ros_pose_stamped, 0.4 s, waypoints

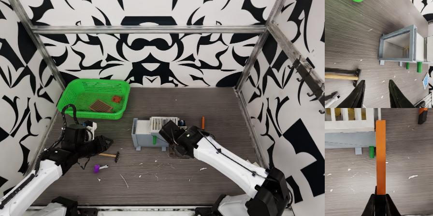R 226 -141 156, 34 -3 -94, -5 -100 1, 13. L 274 176 136, 55 -48 -69, 7 -79 61, 34. Camera -108 -57 884, 62 -1 -79, -1 -100 1
right_pose: {position: {x: 0.2260, y: -0.1415, z: 0.1562}, orientation: {x: 0.985, y: -0.021, z: 0.171, w: 0.011}}
right_gripper: {position: 0.0128}
left_pose: {position: {x: 0.2736, y: 0.1761, z: 0.1355}, orientation: {x: 0.910, y: 0.125, z: 0.260, w: 0.298}}
left_gripper: {position: 0.0340}

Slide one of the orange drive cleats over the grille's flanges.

right_pose: {position: {x: 0.2313, y: -0.1390, z: 0.1555}, orientation: {x: 0.985, y: -0.021, z: 0.170, w: 0.009}}
right_gripper: {position: 0.0000}
left_pose: {position: {x: 0.2734, y: 0.1759, z: 0.1355}, orientation: {x: 0.910, y: 0.125, z: 0.260, w: 0.297}}
left_gripper: {position: 0.0342}
